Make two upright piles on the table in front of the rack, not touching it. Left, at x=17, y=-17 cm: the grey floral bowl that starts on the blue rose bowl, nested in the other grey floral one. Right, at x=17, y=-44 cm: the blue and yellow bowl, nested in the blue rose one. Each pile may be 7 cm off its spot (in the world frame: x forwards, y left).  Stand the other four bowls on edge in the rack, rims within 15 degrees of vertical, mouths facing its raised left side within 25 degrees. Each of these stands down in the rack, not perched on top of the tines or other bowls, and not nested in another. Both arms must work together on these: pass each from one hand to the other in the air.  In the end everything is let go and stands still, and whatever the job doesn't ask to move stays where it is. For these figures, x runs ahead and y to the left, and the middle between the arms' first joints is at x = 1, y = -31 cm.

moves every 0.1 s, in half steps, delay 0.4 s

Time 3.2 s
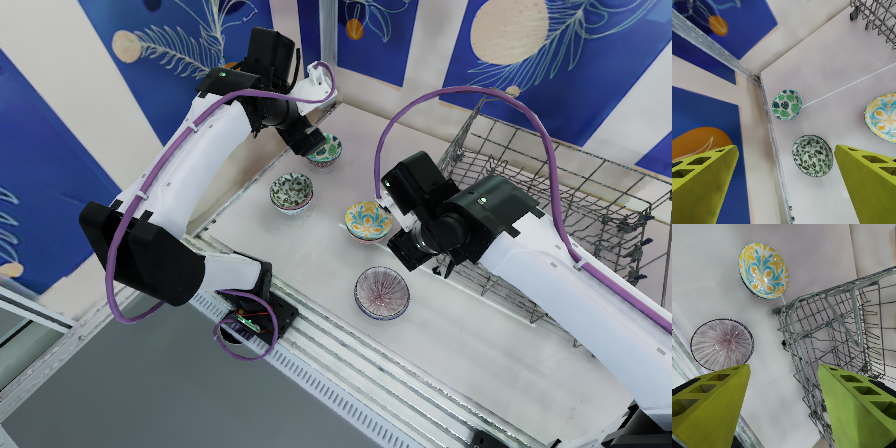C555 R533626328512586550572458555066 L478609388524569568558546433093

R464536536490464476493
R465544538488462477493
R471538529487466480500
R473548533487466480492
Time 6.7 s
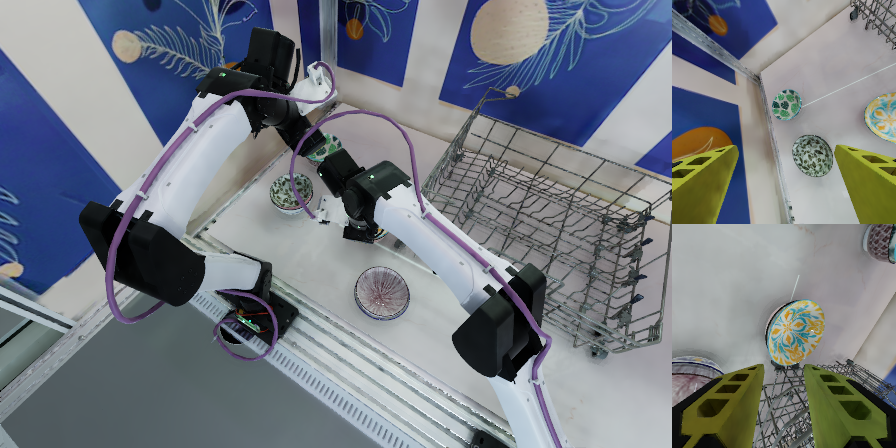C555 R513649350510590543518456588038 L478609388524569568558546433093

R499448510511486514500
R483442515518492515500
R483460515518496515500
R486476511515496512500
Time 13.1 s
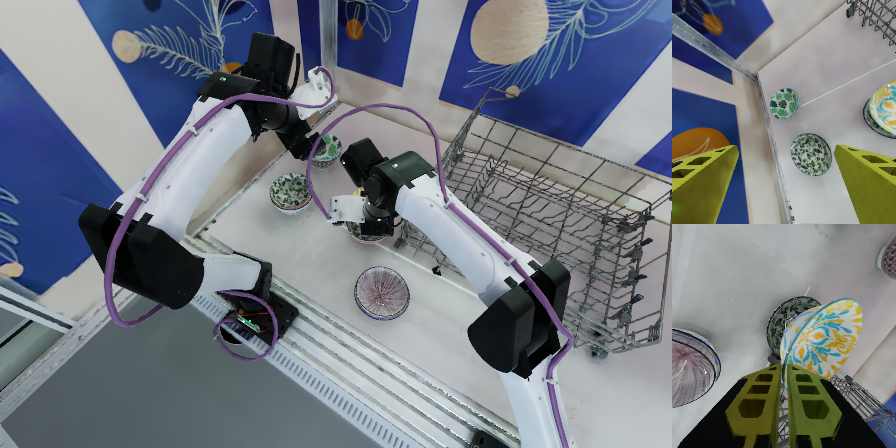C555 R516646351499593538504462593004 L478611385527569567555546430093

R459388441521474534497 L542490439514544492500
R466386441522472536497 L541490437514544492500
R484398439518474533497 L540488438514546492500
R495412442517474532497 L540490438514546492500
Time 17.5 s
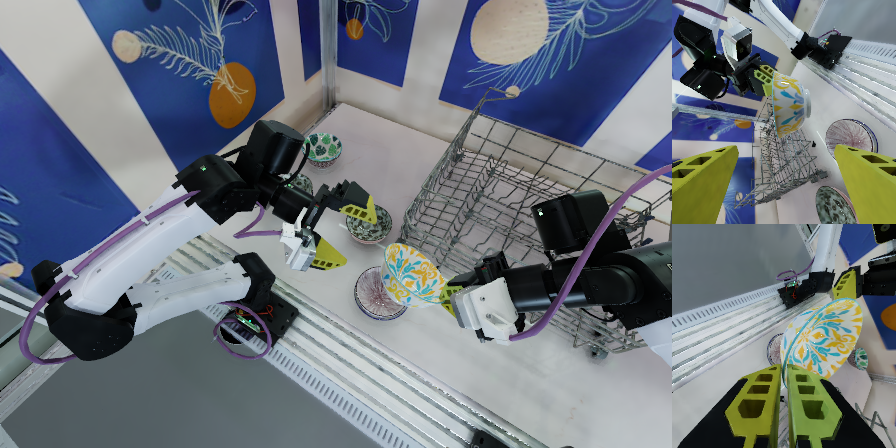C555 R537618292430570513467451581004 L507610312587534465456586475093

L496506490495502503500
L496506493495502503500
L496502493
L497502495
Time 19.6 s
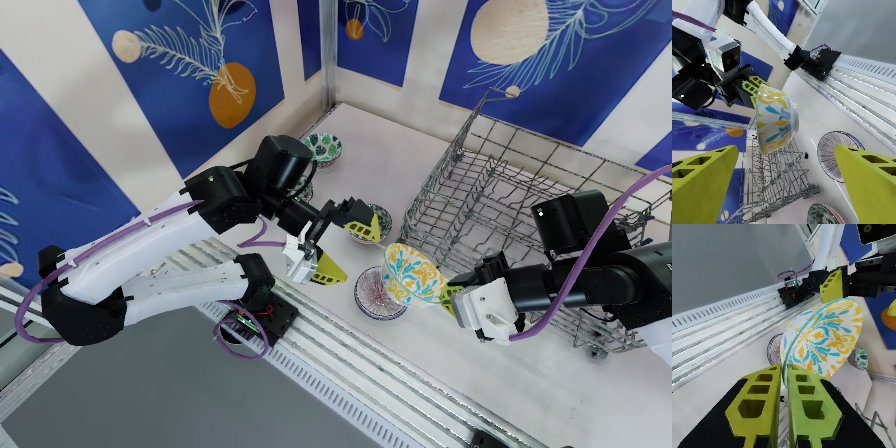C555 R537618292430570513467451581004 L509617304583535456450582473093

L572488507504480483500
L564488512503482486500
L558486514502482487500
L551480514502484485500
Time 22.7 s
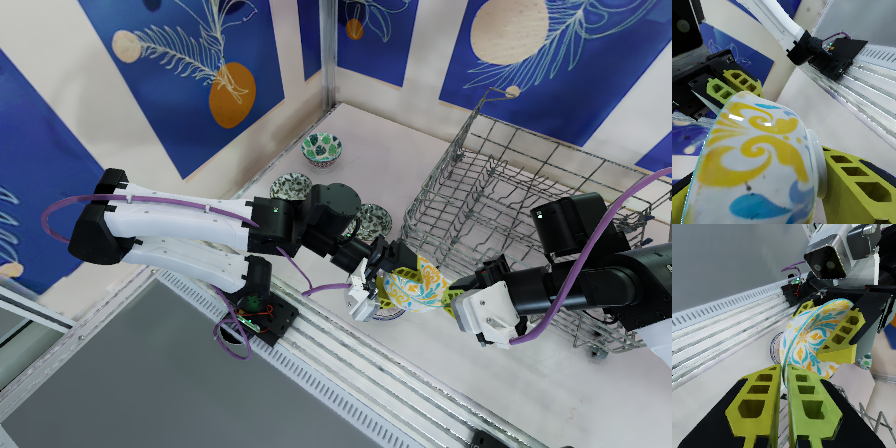C555 R538620291432572513465453581004 L529624298586534462454583469049

R494492506 L507486507503496493490
R493492507 L507486507503496493490
R493492507 L507486507503496493490
R493492507500502504521 L507486507503496493490
R495492508500502504521 L507486507503496493490
R494494506500502504516 L507486507502496492490
L503482505500498493490
R502504496 L500482500500500493490
R507506496 L499484498500502493490
R528486488495500496510 L499484498499502494490
R547466481493500497510 L499486498499502494490
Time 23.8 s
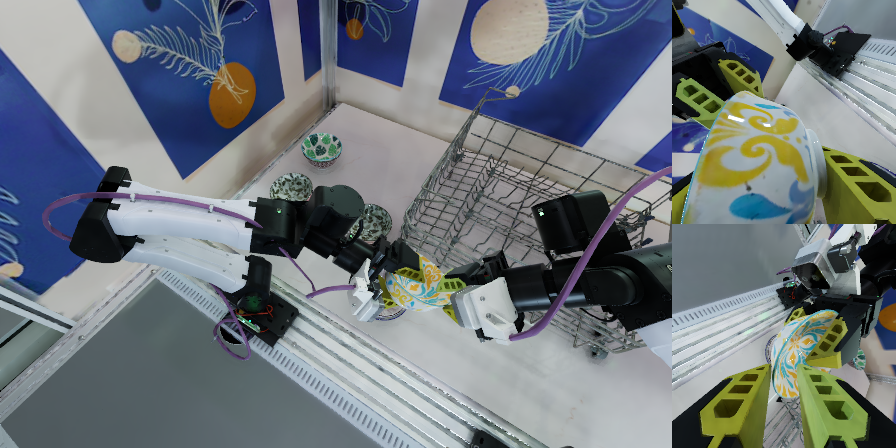C555 R537618293429569514467450580024 L530626299587535464454583469049

R563450469491498496505 L498488497
R548474464485494495500 L497492495
R531494467474504500511 L498498497
R520504476464516506511 L498500497
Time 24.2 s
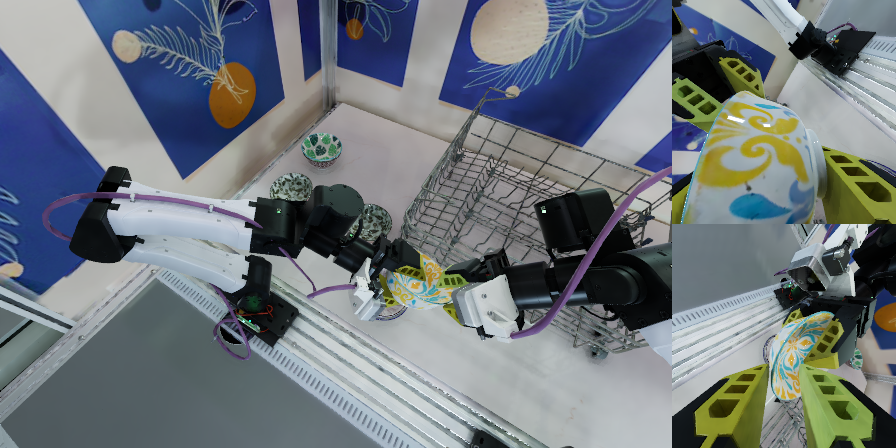C555 R539614294428567517470447579034 L531624299588533465456584469049

R515502486461526510514 L498500497
R511498495461532512508
R506504494457536514511
R504504495458540516507
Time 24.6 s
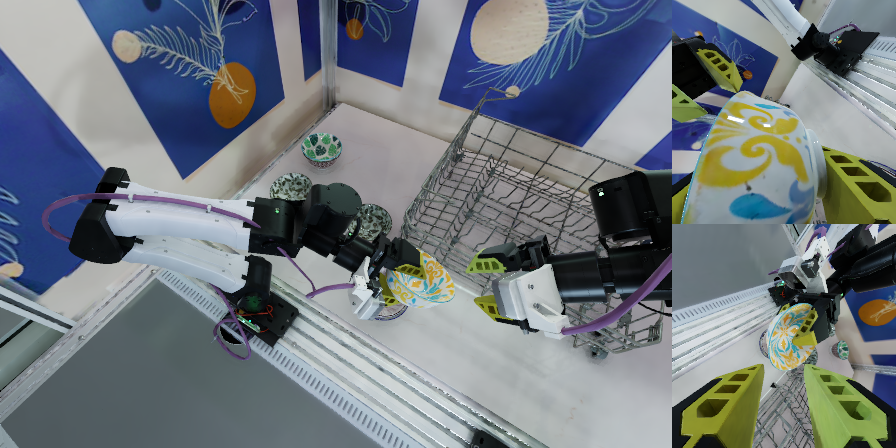C555 R545606293428566520473447580044 L530623299588532465457585469049

R504502495457542517509
R507502496459544518506
R507506496459544518507
R506510499459546518500
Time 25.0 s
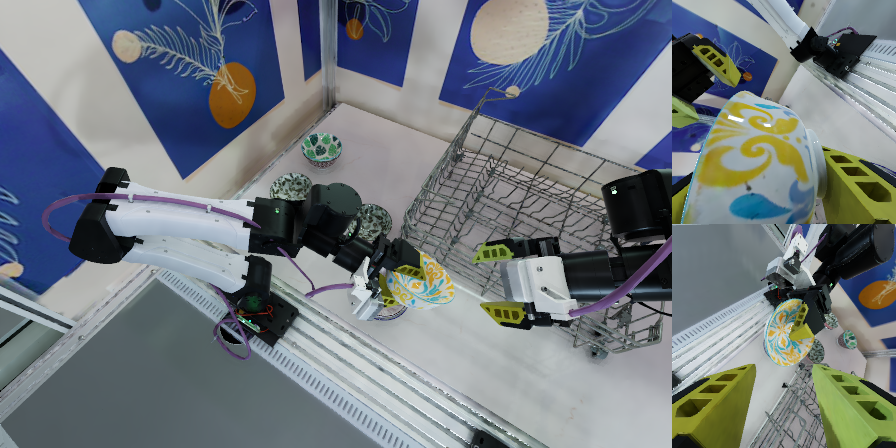C555 R546604294427564522491458590058 L530623298587532463456584469049

R506510499459546518500
R506510501459546518500
R507510503459546518505
R508512505461546517505
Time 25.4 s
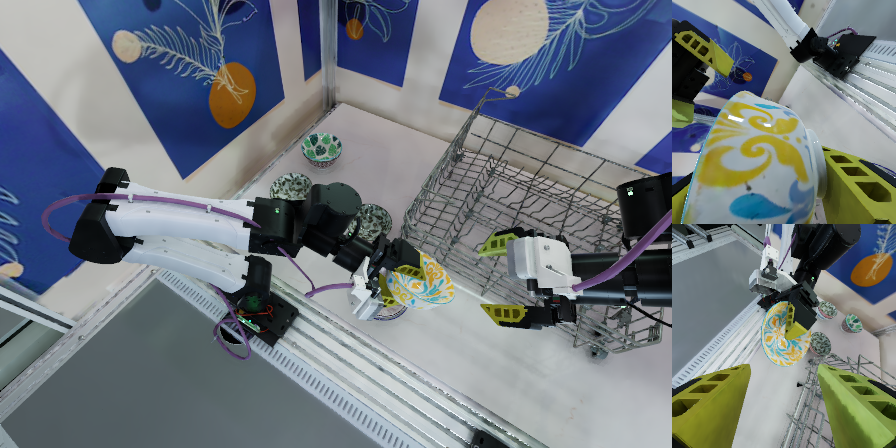C555 R546602294426561528513472595067 L530623299587532463456584469049

R508514505461548517500
R510516505462548514500
R512516509462550514500
R512518512462550511500
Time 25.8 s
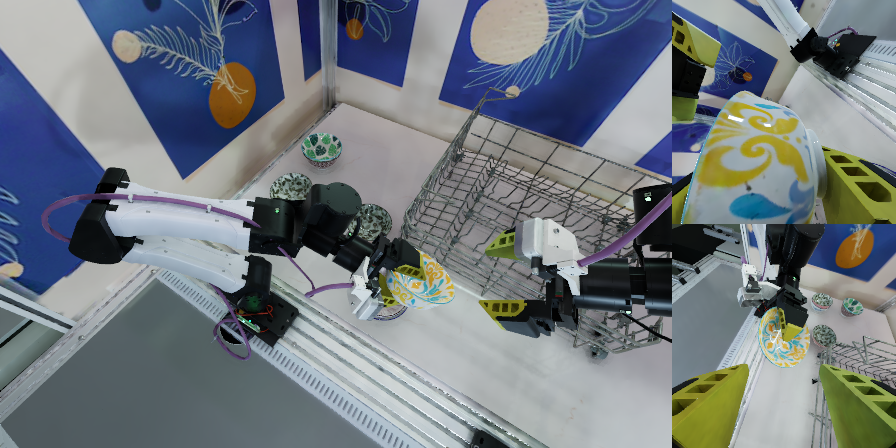C555 R546599294426557534535490593071 L530623299587532463456584469049

R513520513461550510506
R514520515463550509506
R517520516465550508505 L511482522491492505490
R517520516467548508500 L522464543482484509490
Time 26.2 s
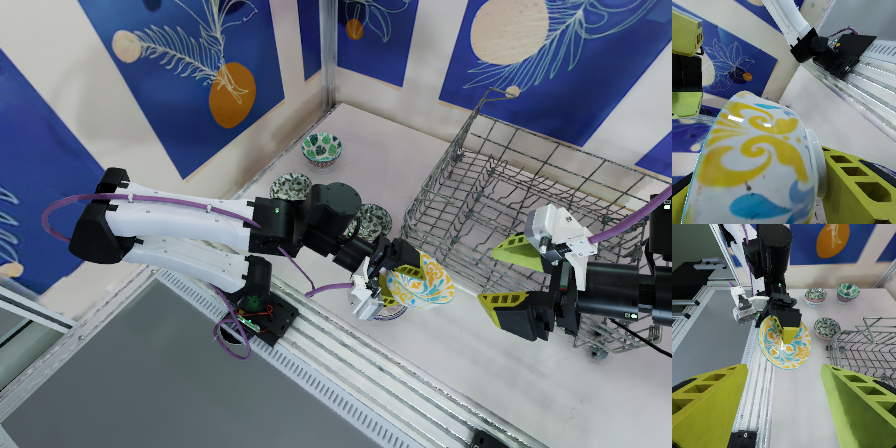C555 R546597293427555540553509584071 L530623299587532463456584469049

R518520515474542504500 L527456547478482511490
R519520516476540503500 L531446547473482514490
R518522517476542503500 L528452546470484516490
R518520517478538502500 L526462543469484519490
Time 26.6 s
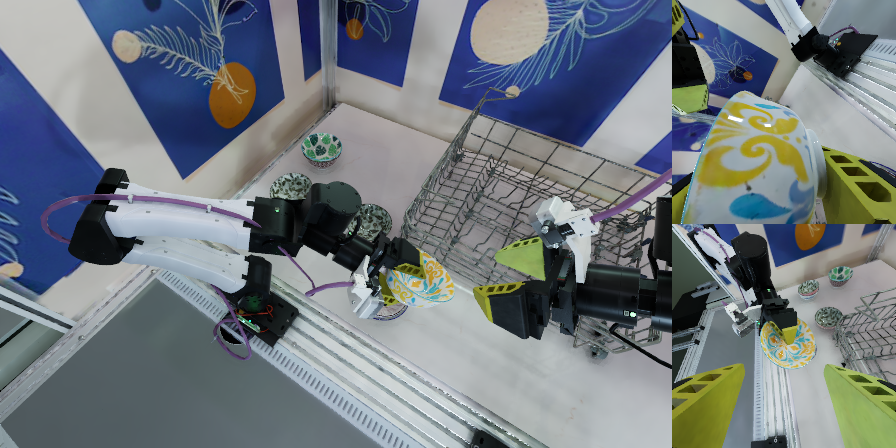C555 R546596293430556545566527570078 L531622302589532466457584466049

R518518517478540502505 L525464548468482520490
R520516518478542502505 L527464547464482522490
R520512518479538501500 L525468545466484521490
R520506518482540502500 L527466547466484521490
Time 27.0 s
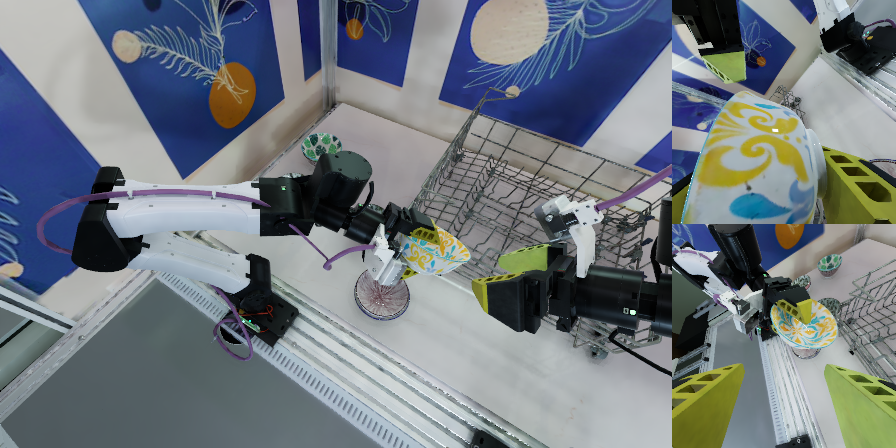C555 R546596293433557548573539556078 L537612312592530474461579452049

R520502518482540502500 L528468546464484522490
R519500516484538500500 L527470544466484521490
R520498518482542502500 L532472548462480523490
R522502517479546504500 L533474550458478523490
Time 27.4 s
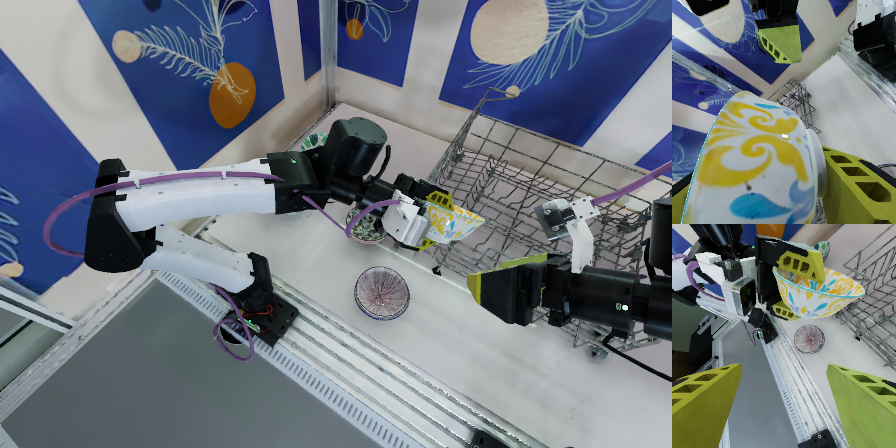C555 R546597293437560549578549540083 L542605321593531479463570439049

R522506517481540500500 L527488537464482522490
R525510518477544500506 L526498535462480523490
R525510518473546502506 L527506537459476525490
R522512517467550504505 L537508545455470525490
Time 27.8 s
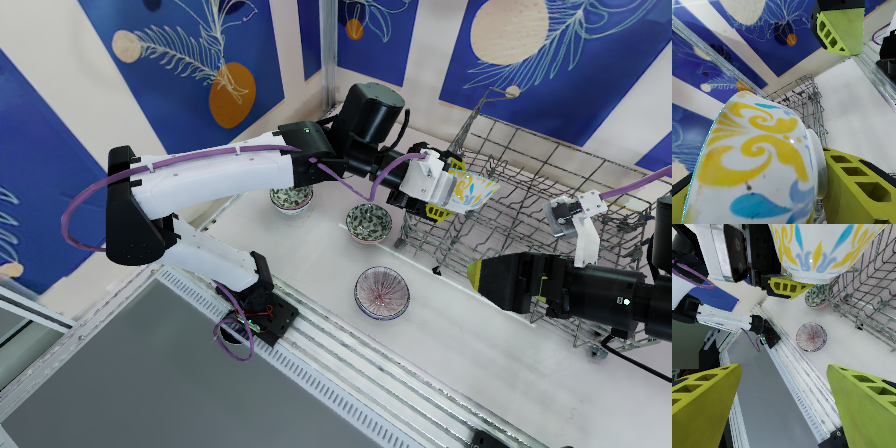C555 R545595294440560553579557524083 L547597330593534485467558426049

R524514516465554505500 L540514550453464527490
R524514516463556504500 L537528545452462529490
R524514516463558504500 L536538544452460529490
R524516516473546498500 L533550538454460528490
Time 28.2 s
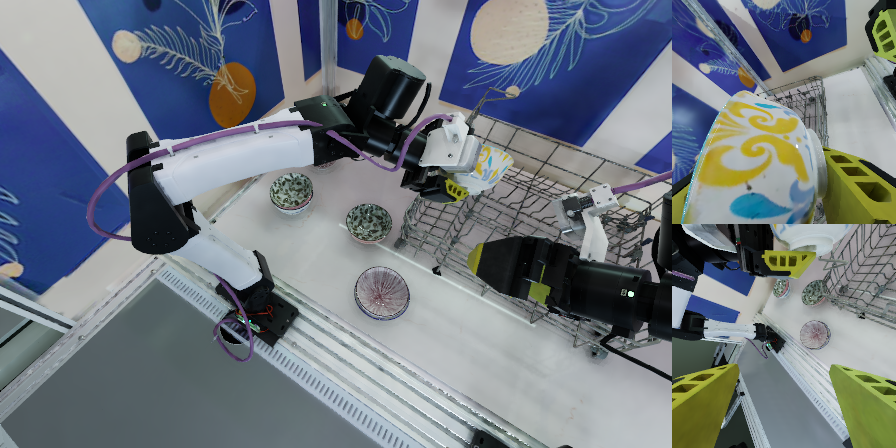C555 R545592294444562555576564506089 L553594336592537487471543415049

R526520515481532493500 L533556534454460528490
R529524513490522487500 L533560527454460528490
R526522512493516485500 L535558526456460527490
R524522513495514484500 L534556521457460526490
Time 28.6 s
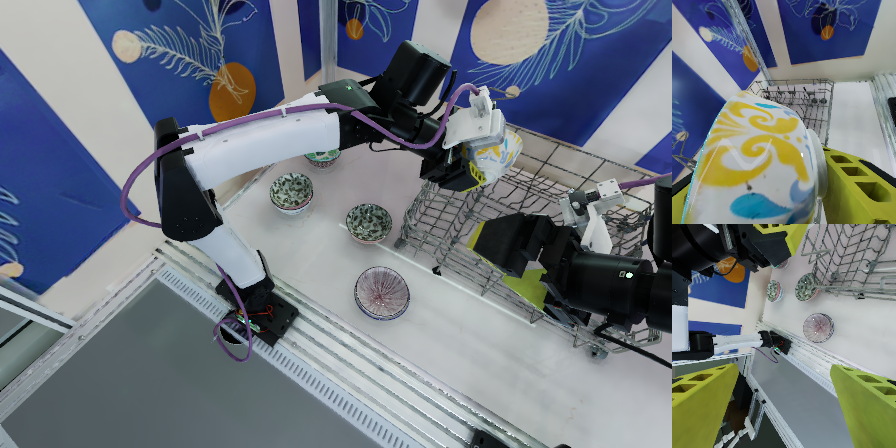C555 R544590295449566555569570481090 L559596342590544493482522404049

R524520513498512485500 L535556519457460526490
R523520514498512485500 L533556520457460526490
R521518511499510487500 L533558520457460526490
R517514508498508489500 L532560518457460526490
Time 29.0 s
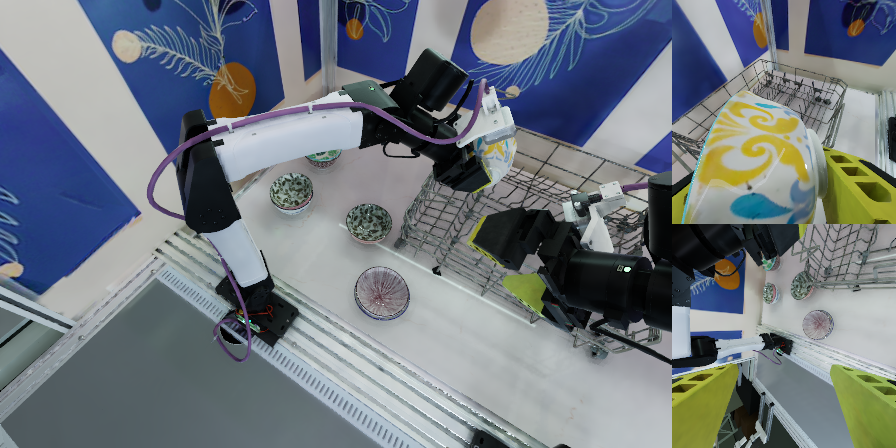C555 R545591295451567555567570476090 L564603346586552498498500400049

R510510505499504491500 L531562516458460528490
R507506503 L530564514457462529490
L527564514457462529490
L526566512457462529490
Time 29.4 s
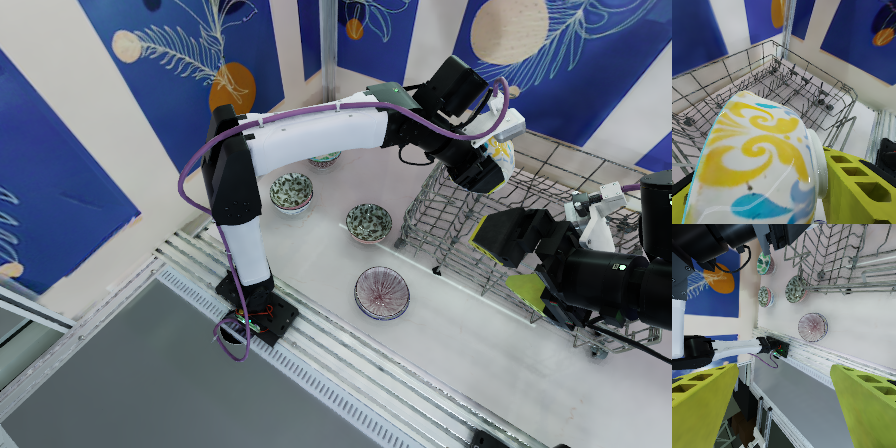C555 R547592296456570557569566472090 L570609350581559501515481403049

L523568511458462531490
L524568513458462531490
L524568513458462531490
L523568514458462531490
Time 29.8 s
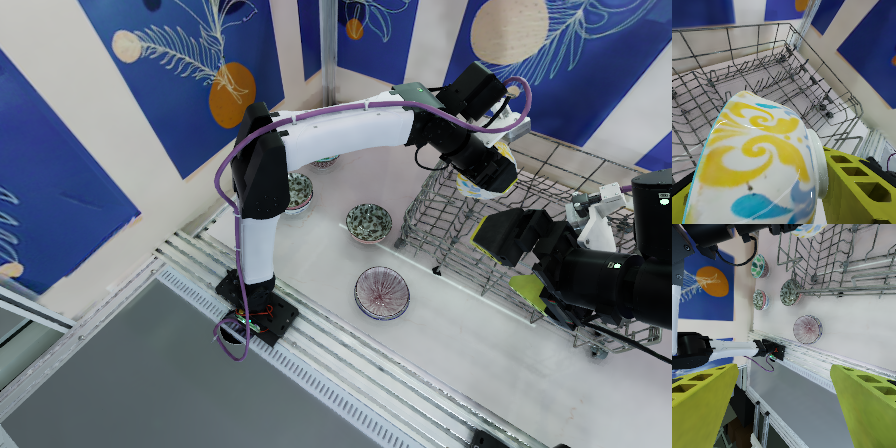C555 R548594296459571557571564470090 L575616352576565500532463413049

L518566510460464531490
L510560505467470530490
L505554504473476528490
L499548503478480525490
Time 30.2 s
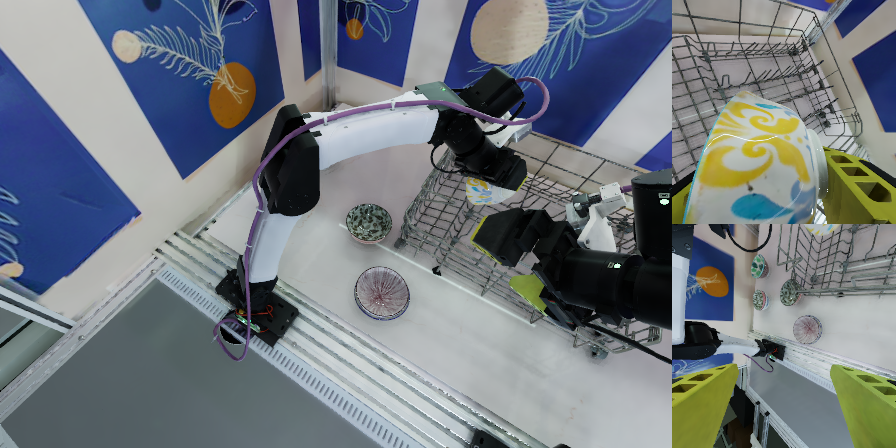C555 R548594296459571557571564470090 L582621355571571499548451428049

L498546504481484523490
L495546503482486525490
L498548504484486524490
L496548505484486524490
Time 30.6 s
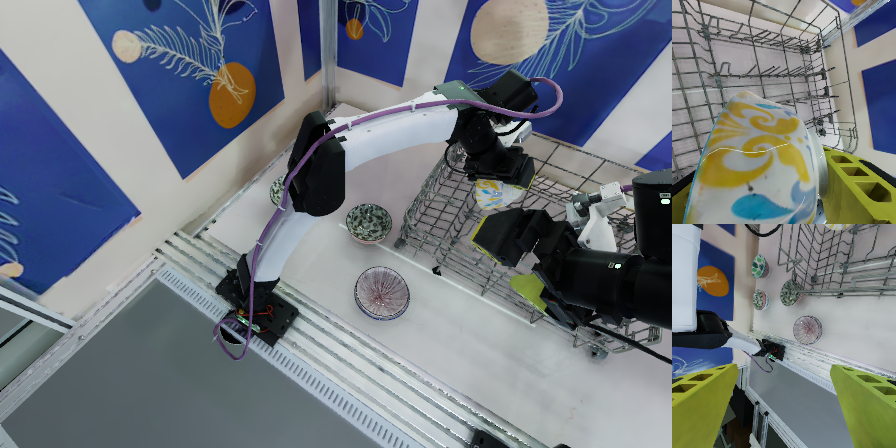C555 R548593296459571557571564471090 L586624357567574497558445440049

L493552504482488525490
L488548503486490523490
L483548499489494521490
L475548494490496522490
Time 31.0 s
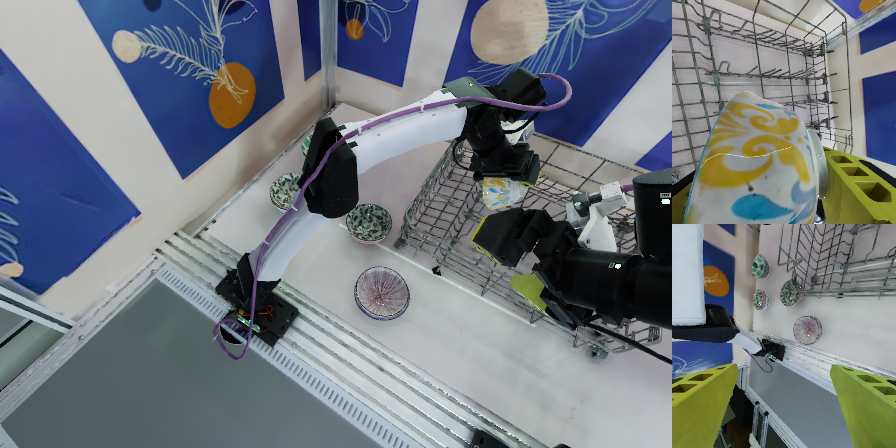C555 R548593296459571557571564471090 L589625358565576496563443447049

L480544494491496520490
L480542494493498519490
L483540496493498516490
L486536497495498515490
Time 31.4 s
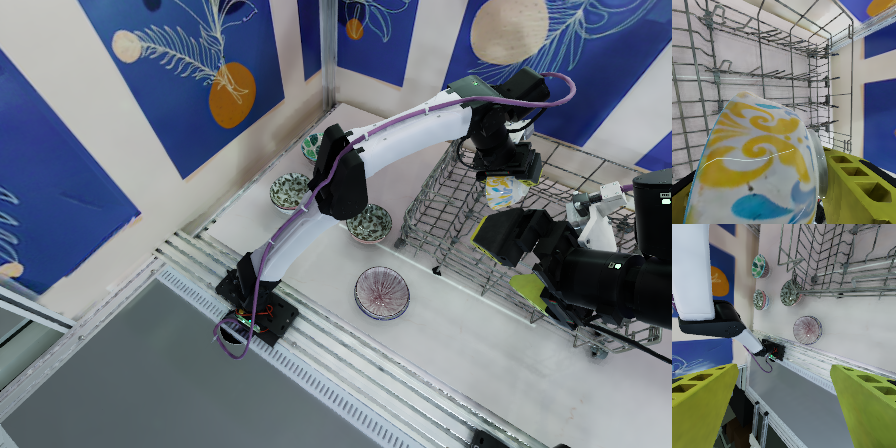C555 R548593296459571557571564471090 L590626359564577496565443450049

L489530497496498512490
L492520498498498508490
L496506500
L498494501
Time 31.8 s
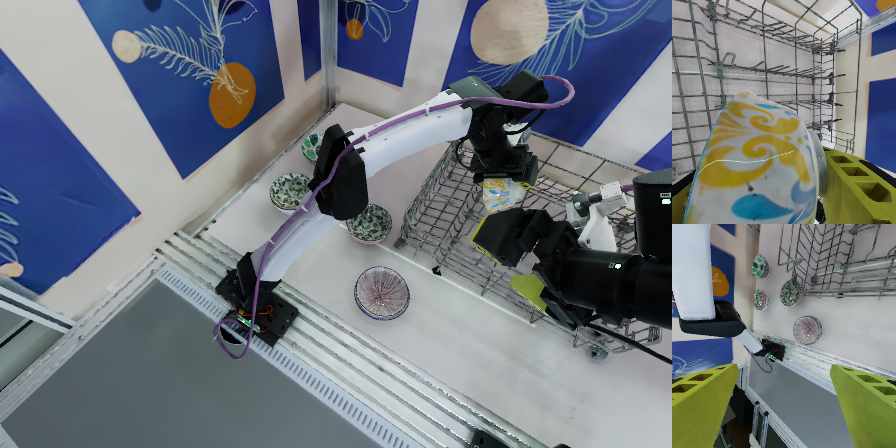C555 R548593296459571557571564471090 L589628359561579495568445452049

L499494503
L500494500
L500494500
L500494500
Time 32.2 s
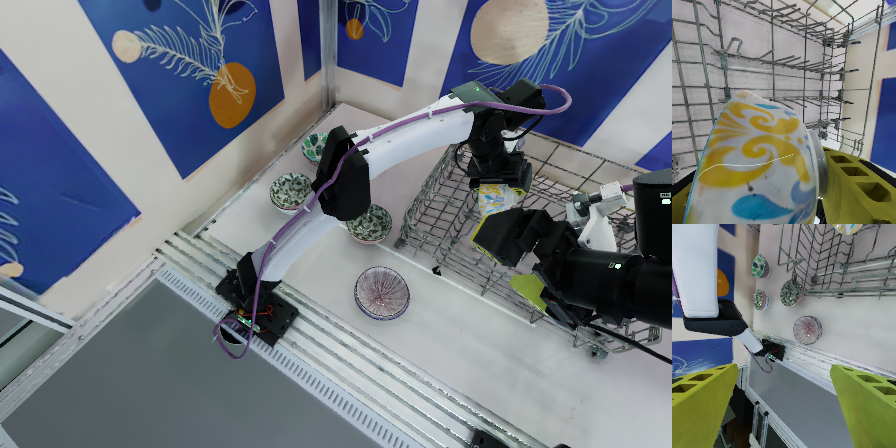C555 R548593296459571557571564471090 L588632359557582494570447453049

L500494500
L500494500
L500494500
L501494497
L502502499495504496490
L503508498491508496490
L504512500490508495490
L506510501489510493490
L507516500486510492490
L511518498486512492490
L512518497488512491490
L513514494490512492490
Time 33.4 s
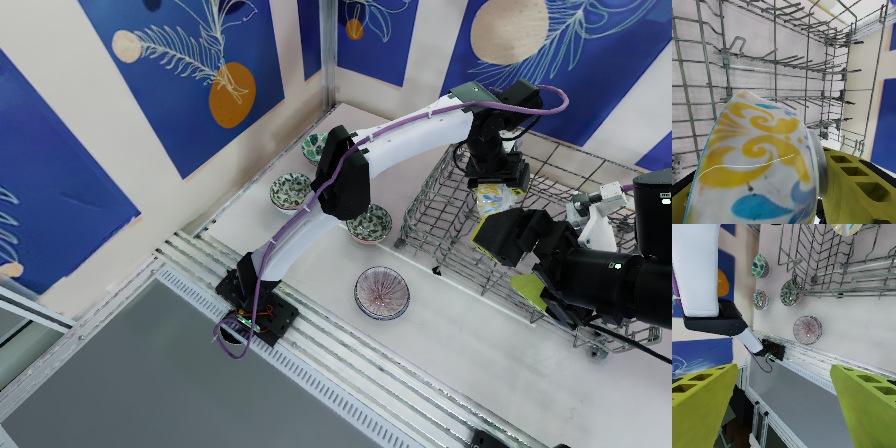C555 R548593296459571557571564471090 L587633359557582492571446454049

L514516492493512493490
L512512493494512494490
L512510493494510494490
L511508495496510493490
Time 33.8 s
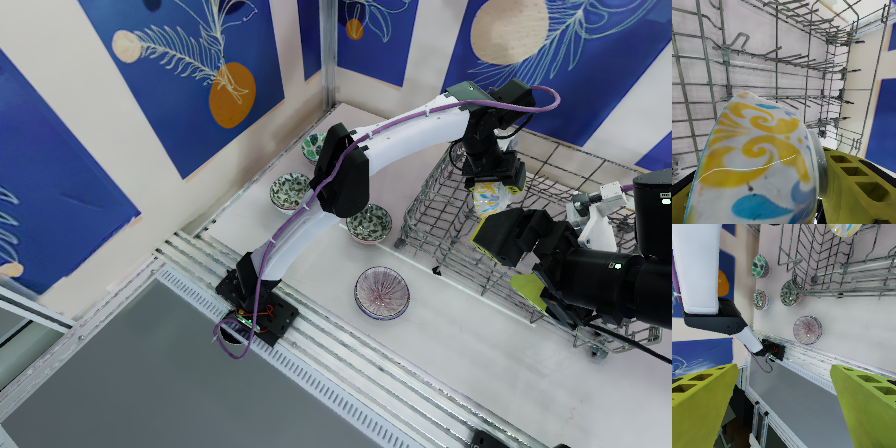C555 R548593296459571557571564471090 L586634360558581488570443456049

L511508495497510495490
L511510498497508495490
L508512498496504498490
L507512500
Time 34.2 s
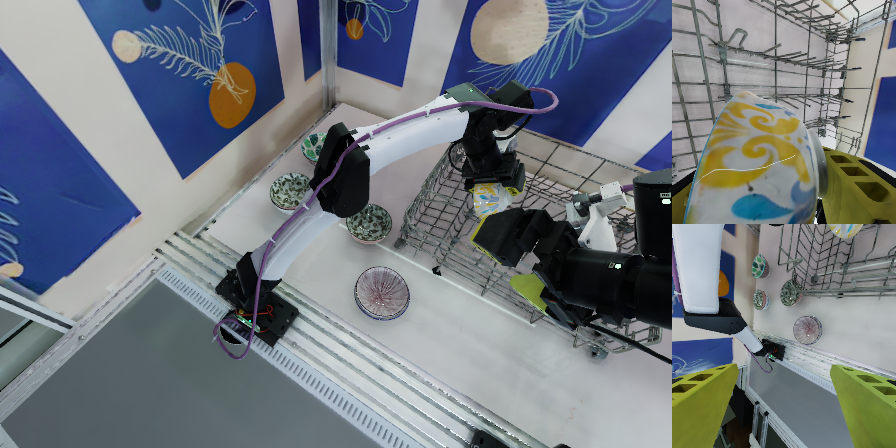C555 R548593296459571557571564471090 L587634360558580486569442456049

L503510501
L500508500
L498506501
L498504501
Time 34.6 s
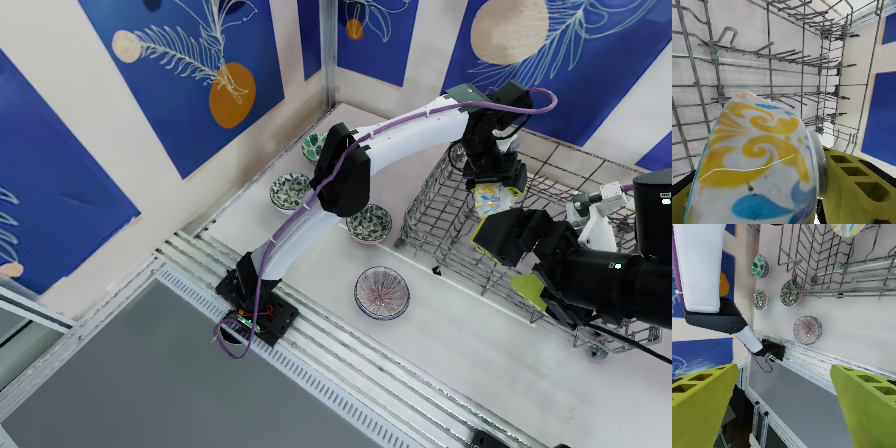C555 R548593296459571557571564471090 L588635359560578483566440455049

hold
hold
hold
hold
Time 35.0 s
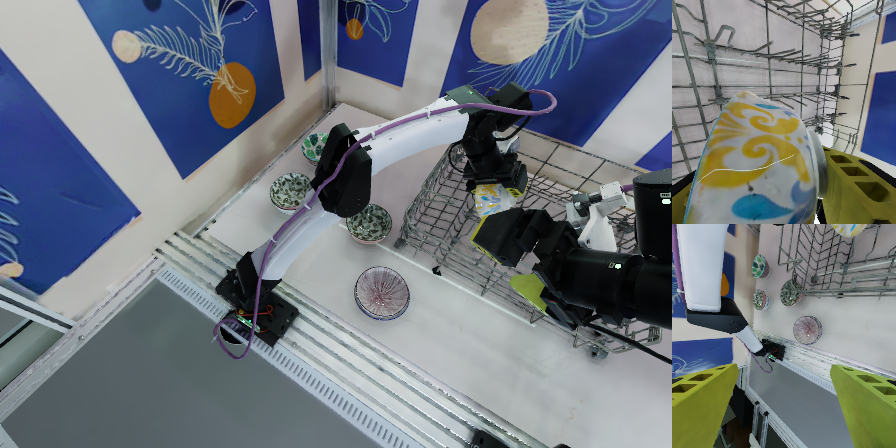C555 R548593296459571557571564471090 L588635359560578483566440455049

hold
L500510500499502503490
L498518501
L498524501498504501490
L498522501497504499490
L498514501499504498490
L501504502500506496490
L501504502501506497490
L498510501
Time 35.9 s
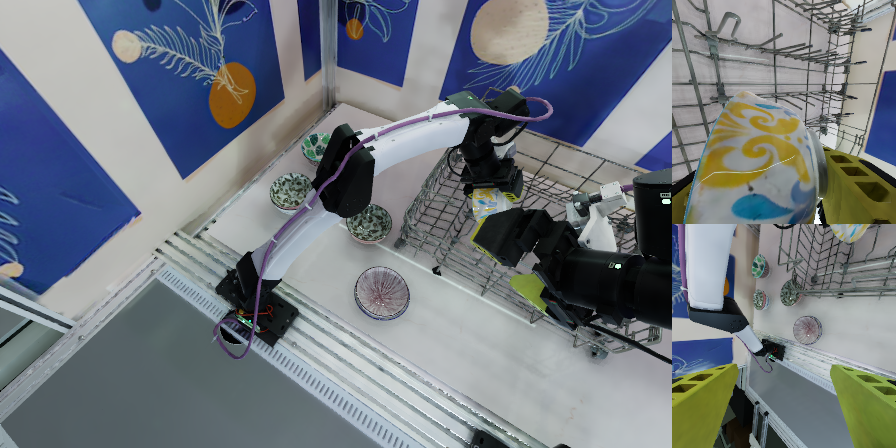C555 R548593296459571557571564471090 L587642359556580481568442456049

L494518499499504503490
L491524496500504507490
L493508497
L491508496501504506490
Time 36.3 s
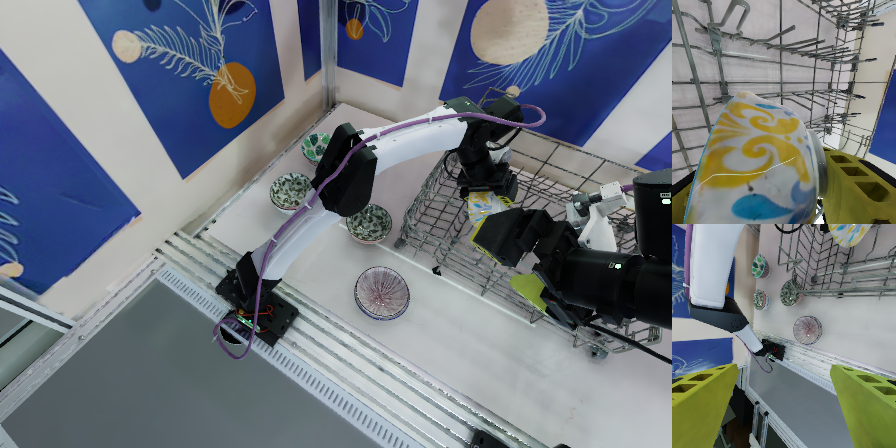C555 R548593296459571557571564471090 L587644360557580480567441455049

L488512496499504510490
L486516497498504513490
L486510497498502513490
L488504496500502512490
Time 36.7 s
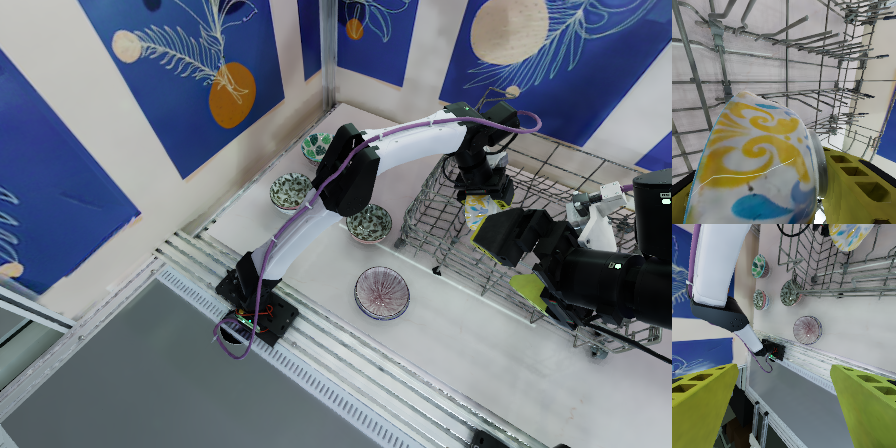C555 R548593296459571557571564471090 L587647360555581479568443454049

L492498498504502510490
L494502499505502511490
L492502498505502511490
L486502497505502511490
